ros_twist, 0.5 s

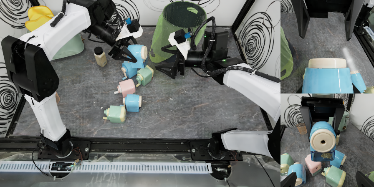R 288 -80 232, 28 92 -27, 96 -29 -1, 92. L 309 19 230, -22 -79 -58, -97 25 3, 57. Camera -129 -1 703, 49 0 -87, 1 -100 0

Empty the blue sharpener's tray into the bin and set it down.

right_twist: {linear: {x: 0.002, y: 0.007, z: -0.001}, angular: {x: 0.00, y: 0.00, z: 0.03}}
right_gripper: {position: 0.092}
left_twist: {linear: {x: -0.001, y: 0.000, z: 0.000}, angular: {x: 0.00, y: 0.00, z: 0.00}}
left_gripper: {position: 0.040}
